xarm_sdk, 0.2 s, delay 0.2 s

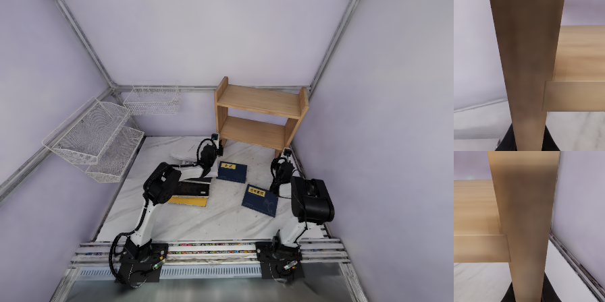R 448 -392 141, 96 -28 -8, -28 -96 0, 15. L 562 -25 139, 95 -29 -8, -30 -96 -1, 14. Camera -56 -61 795, 63 -1 -77, -1 -100 1
right.set_servo_cartesian([448.4, -392.1, 140.6, -177.3, -85.2, -19.2])
right.set_gripper_position(141)
left.set_servo_cartesian([562.4, -25.4, 138.9, -176.2, -85.3, -21.0])
left.set_gripper_position(127)

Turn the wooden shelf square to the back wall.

right.set_servo_cartesian([490.6, -410.0, 130.2, -175.2, -83.1, -7.4])
right.set_gripper_position(0)
left.set_servo_cartesian([549.0, -31.4, 134.0, -167.3, -84.4, -15.5])
left.set_gripper_position(0)
